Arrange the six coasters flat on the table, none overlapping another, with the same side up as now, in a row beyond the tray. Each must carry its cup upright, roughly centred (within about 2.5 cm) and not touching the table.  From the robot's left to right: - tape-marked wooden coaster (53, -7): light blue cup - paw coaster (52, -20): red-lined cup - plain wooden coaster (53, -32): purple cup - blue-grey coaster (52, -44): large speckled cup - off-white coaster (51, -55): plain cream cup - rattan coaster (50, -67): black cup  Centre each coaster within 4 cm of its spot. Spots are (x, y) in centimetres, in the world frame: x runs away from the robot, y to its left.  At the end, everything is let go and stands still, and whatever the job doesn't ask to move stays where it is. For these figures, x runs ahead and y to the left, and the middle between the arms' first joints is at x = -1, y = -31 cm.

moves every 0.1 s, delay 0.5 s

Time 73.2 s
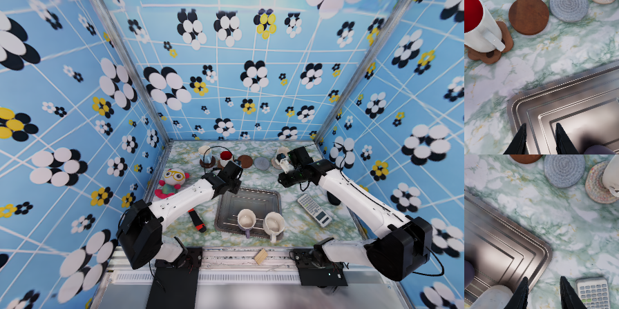C551 R557661329482592535591502541033 L499670331530583548586498450030

R507518459500503497500 L503506472505513497500
R508520481500506497500 L507509490504508498500
R507520495501507497500 L509511500503505498500
R505517505502507498500 L512509505503503497500
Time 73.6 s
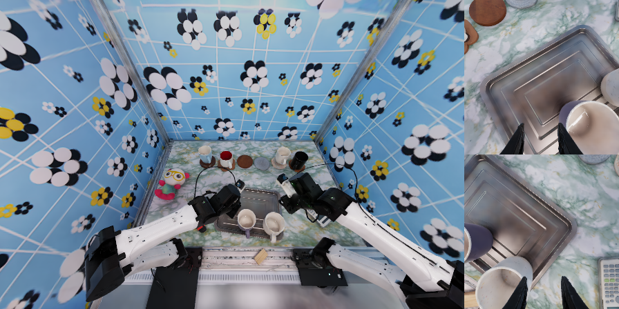C551 R553663304476589538587503550033 L501669307545578544572498431035

R501513510503505499500 L512510506502502497500
R499506510504504500500 L509505503502502497500
R499501509504503500500 L507500502502502497500
R500499508504503500500 L505497501502503497500
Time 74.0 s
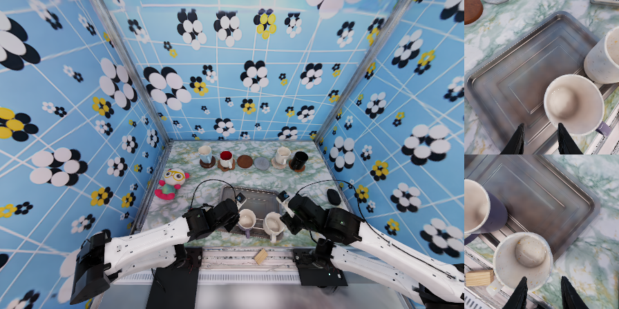C551 R553669292476590536586503551033 L501673300548577541566499424035

R501498507504503500500 L503497500502502498500
R501499506504503500500 L502499499
R502499506503503500500 L502499499
R502499505503502500500
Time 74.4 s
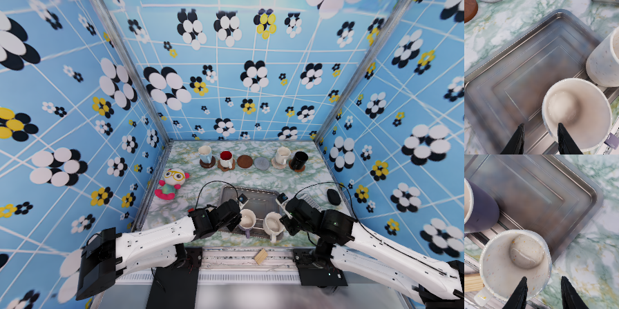C551 R553672293478591536587502550033 L503676302549576542565499424035

R501499503 L501498499
hold
hold
hold
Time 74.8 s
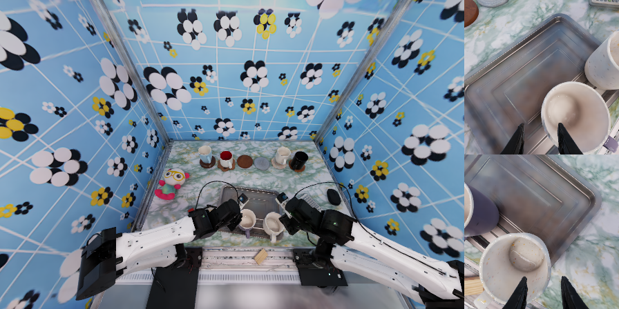C551 R553672294478590538587501548033 L504676302550576542565499424035

hold
hold
hold
hold
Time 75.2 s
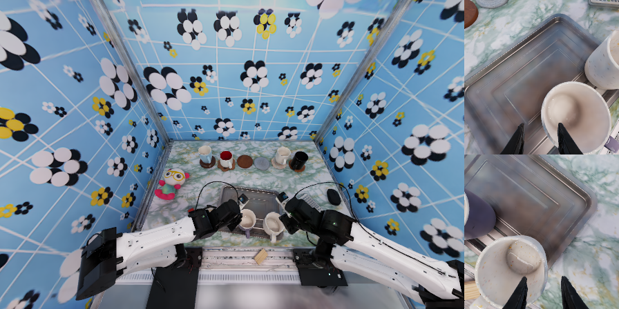C551 R553672295479589539588500548033 L504676302551575542564500423035

hold
R500509501 L504509502
R500517503 L508517504
R498523505 L511525507
